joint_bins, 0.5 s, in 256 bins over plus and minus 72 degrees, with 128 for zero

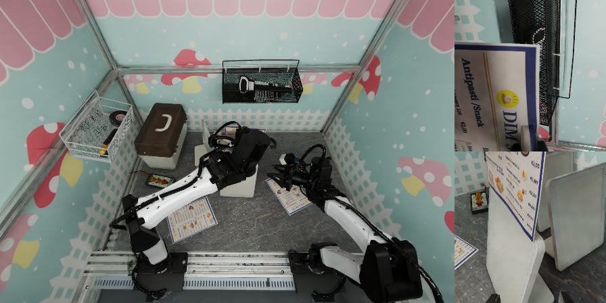R joints 6 66 36 7 -50 -18, 302 -139 225, 48 83 -28, 86 -51 -2, 38. L joints -60 97 103 -27 -54 -104, 342 -14 420, 97 -6 -22, 21 -6 97, 8. Camera -119 48 881, 62 0 -78, 0 -100 0

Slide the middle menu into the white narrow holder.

128 128 129 127 128 128 102 128 128 128 128 127 128 0
